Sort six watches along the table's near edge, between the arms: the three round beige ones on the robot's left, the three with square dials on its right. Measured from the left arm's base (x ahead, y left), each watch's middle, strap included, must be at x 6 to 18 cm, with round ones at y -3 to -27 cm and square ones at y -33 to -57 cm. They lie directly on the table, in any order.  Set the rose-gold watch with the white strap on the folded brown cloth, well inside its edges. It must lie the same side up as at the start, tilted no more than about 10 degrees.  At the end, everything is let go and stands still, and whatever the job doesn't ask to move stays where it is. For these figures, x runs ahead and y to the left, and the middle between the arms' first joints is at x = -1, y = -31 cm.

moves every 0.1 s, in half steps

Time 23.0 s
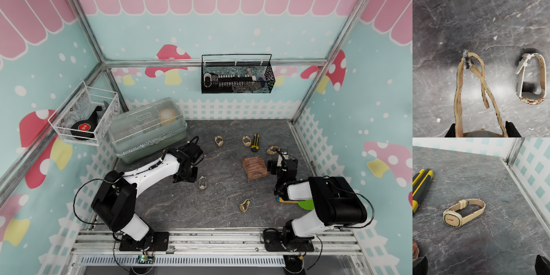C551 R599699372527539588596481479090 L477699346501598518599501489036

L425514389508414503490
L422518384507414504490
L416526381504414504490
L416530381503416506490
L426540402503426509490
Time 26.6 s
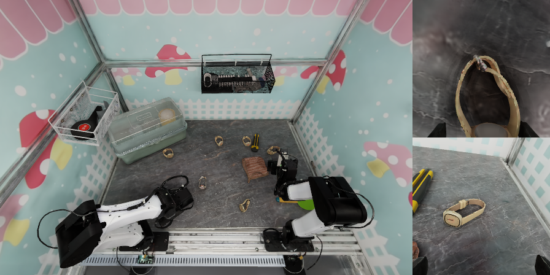C551 R599699372527539588596481479090 L456716310485597518581502559060

L501418530506502503500
L495416549510506507500
L481432593518510519500
L475444627525516526500
L475456656533520529506
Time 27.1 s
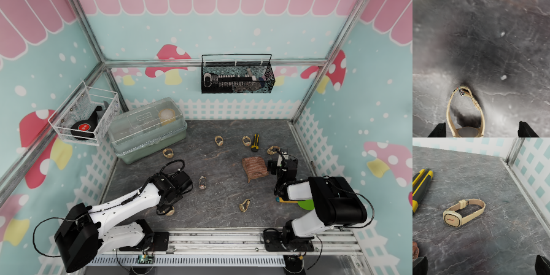C551 R599699372527539588596481479090 L454703324479594526581502559062

L483458676540526528506
L490460692546530525505
L494460702550530524500
L498466709555530522500
L501466715558530520500
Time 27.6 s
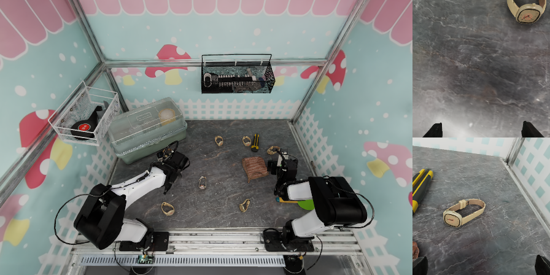C551 R599699372527539588596481479090 L448702355468583546587507548067

L504480704558526517505
L506490694558524514505
L512488652549518508500
L515480613542514504500
L515466577533510499500
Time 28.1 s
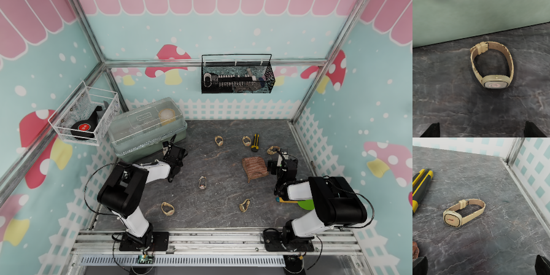C551 R599699372527539588596481479090 L447707378468570564592507538071

L513464554526506498500
L508472537518502496500
L506478530516500496500
L505480526513500496500
L504482524513500496500
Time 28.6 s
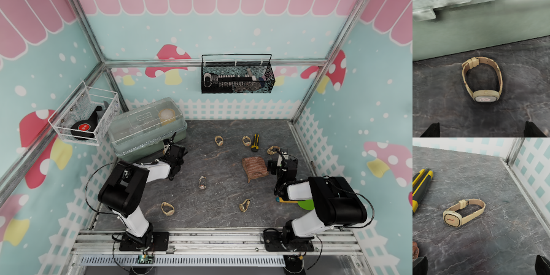C551 R599699372527539588596481479090 L448705382469566568593505537071

L504484521511500497500
L504488516509500497500
L504492510
L503494506
L501496504
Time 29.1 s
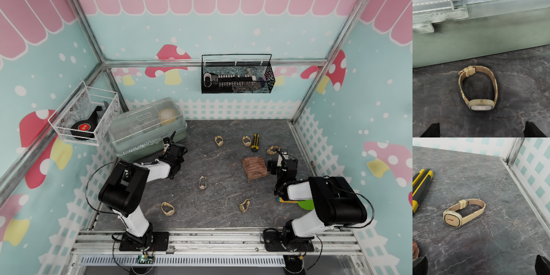C551 R599699372527539588596481479090 L448703384470563571593502537071

hold
hold
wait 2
L497504503
L494508508
L490516521
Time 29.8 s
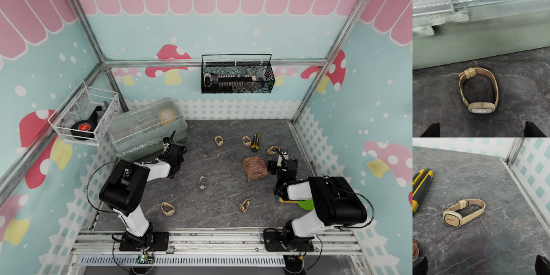C551 R599699372527539588596481479090 L447704385469563571593503538071

L488522531
L491530537
L494536537
L501536530502506496500
L505534523502506496500
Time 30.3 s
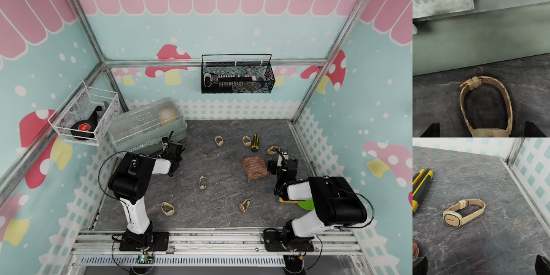C551 R599699372527539588596481479090 L444712390467564569592505539071

L510526516504506496500
L511522512504506496500
L510516507504504496500
L508512503
L506510500502504496493
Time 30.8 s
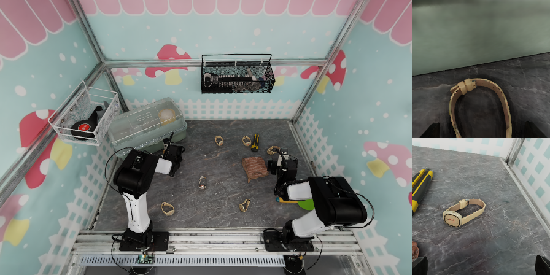C551 R599699372527539588596481479090 L444715392468563571592503539070

L506508497500504497493
L506508494497504497486
L504512493497504497487
L504512493497502497492
L504512493
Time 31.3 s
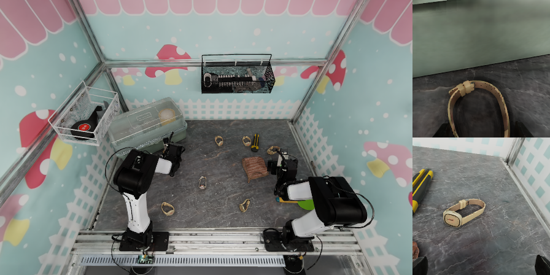C551 R599699372527539588596481479090 L444715393469562572593502538053

L503510492
L502508493
L502506496
L501502499500500500493
L501500499500500500493
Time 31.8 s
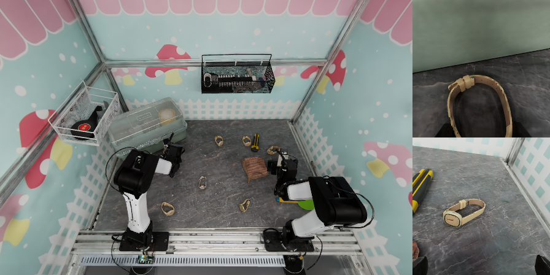C551 R599699372527539588596481479090 L445716392470564571593502537049

L501500499500500500492
L501500499500500500495
hold
hold
hold
hold
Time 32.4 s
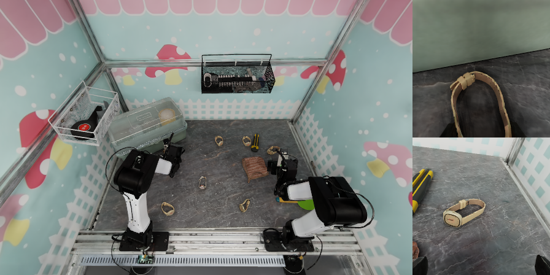C551 R599699372527539588596481479090 L445716392470563571593502537043

L499500499500500500493
L499500499500500500493
L499500499500500500486
L500500500500500500488
L500500500499500501491
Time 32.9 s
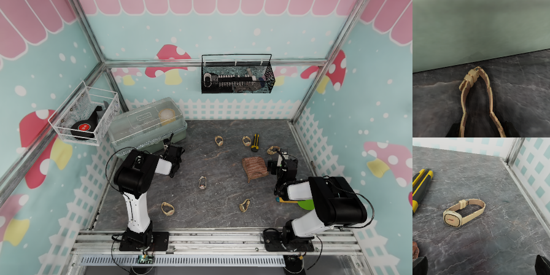C551 R599699372527539588596481479090 L445716392470563571593502537035

L500500500499500501492
L500500500499500501493
L499500499499500501493
L499496499
L499490499
L503470489
L509450478
L512432463
L519418459
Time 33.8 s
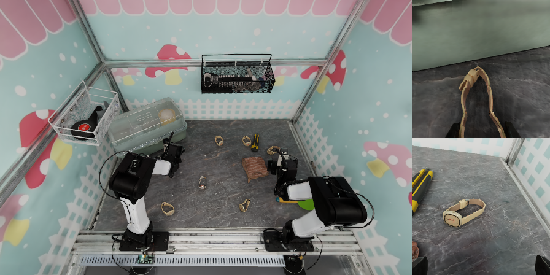C551 R599699372527539588596481479090 L446711389470565570593503536035

L513436465
L506458472
L499482482
L497488489
L499484496
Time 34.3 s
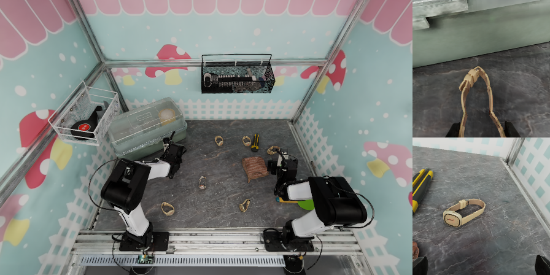C551 R599699372527539588596481479090 L447706385470565569593504536035

L500480500504498499490
L501478501507498499490
L501478501507498499490
L501478504507498499490
L503486503
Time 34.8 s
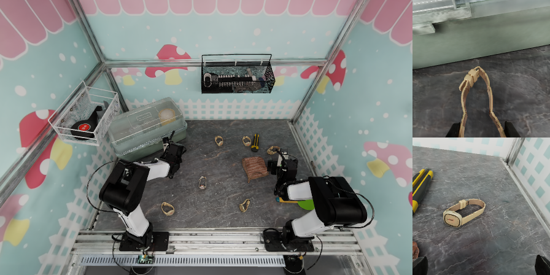C551 R599699372527539588596481479090 L447704384470564570593503537035

L501494501
hold
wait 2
L507492496
L513486490
L542480463501506499490
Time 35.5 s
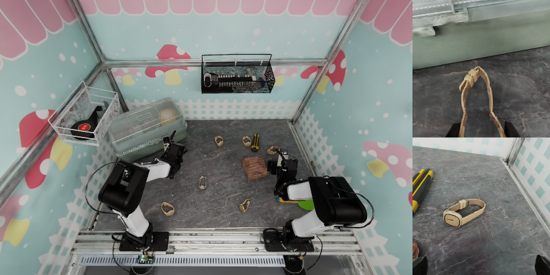C551 R599699372527539588596481479090 L449702384470563571593502537035

L566480439500510500490
L594486407497512500490
L604494392496512501490
L606502382494510503490
L597508379494508506490
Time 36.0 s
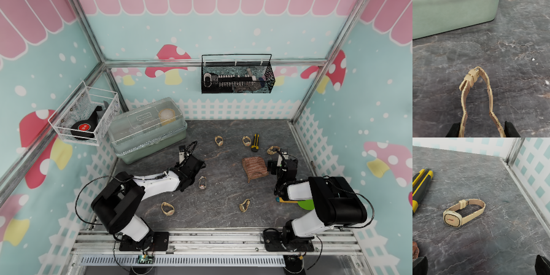C551 R599699372527539588596481479090 L474698365483562576598500522035

L593510380494504506490
L592504385497502506490
L596500392498502504490
L594510393498502507490
L590520392498502510490
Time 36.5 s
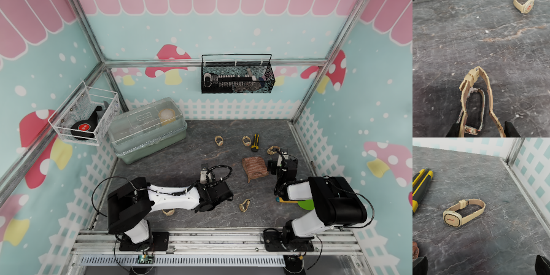C551 R599699372527539588596481479090 L501697341495563577600498509035

L589524393500502511490
L589526393501502513490
L587528397501504513490
L570538414501502513490
L551546429503502514490
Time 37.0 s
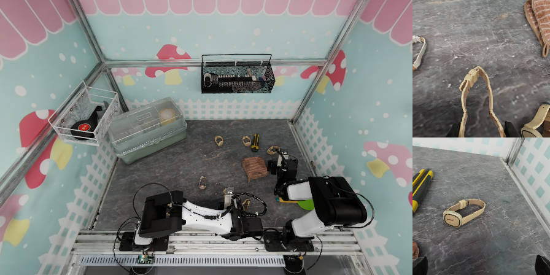C551 R599699372527539588596481479090 L526701318503564577600495500035

L519560462504498516490
L497570486504496516490
L484570501504496516490
L484566507504496513490
L483554508504498513490
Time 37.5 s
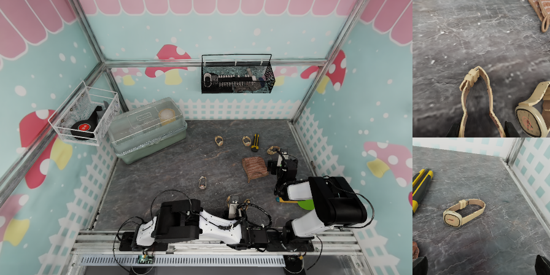C551 R599699372527539588596481479090 L529711314502564577600497500035

L481544507504498513490
L481530507504498513505
L481524507504498513500
L480524508504498516500
L477524508504498516500
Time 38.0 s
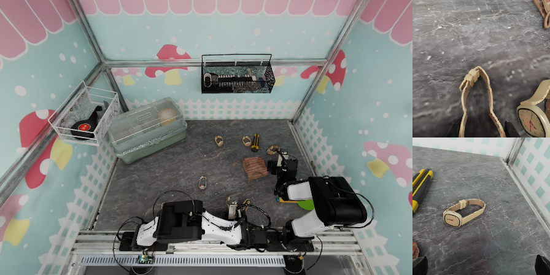C551 R599699372527539588596481479090 L530713314502564577600496501035

L477524508504500516500
L481518507503500514509
L484508507503500511500
L490502504501500507500
L494500503
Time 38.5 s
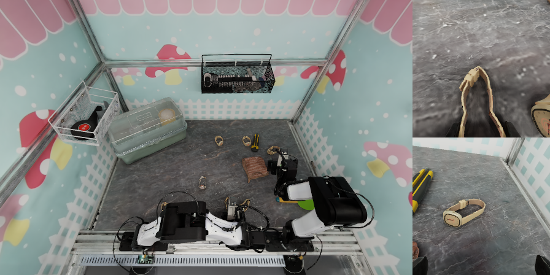C551 R599699372527539588596481479090 L528715314498563578600501501035

hold
L499500501501500501519
L499500499500500500519
L500500500500500500511
hold
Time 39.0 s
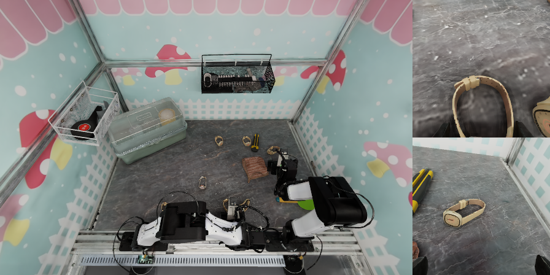C551 R599699372527539588596481479090 L527715314498562578600502501053

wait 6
R499500501499502501500 L501496499
R500500503496502501500 L501488499
R497500511487508507500 L499462499
R497498520480516511500 L500438500
R495496530473524518495 L487412504497500497500
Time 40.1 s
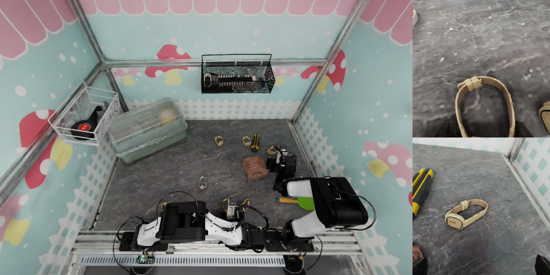C551 R598697376528544586596483477089 L526714314496562578600506501053

R498508527463530522495 L476390507493502493500
R500526517453534526494 L445402514490502493500
R500540508446534527500 L410432522486502497500
R499558501439534528495 L388464527482504501505
R499562496437534530500 L389478526477504500505
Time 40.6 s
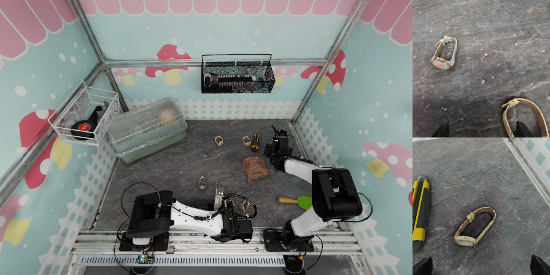C551 R596694387532564570593494464081 L509699319496566575600506501056

R497558494440532530495 L400478523478506494505
R495554491443532533500 L409476521478508491500
R492552491445528536495 L410482519478510491500
R487552493445528538500 L410486519479510492500
R490548487448524536500 L410488519478512494500
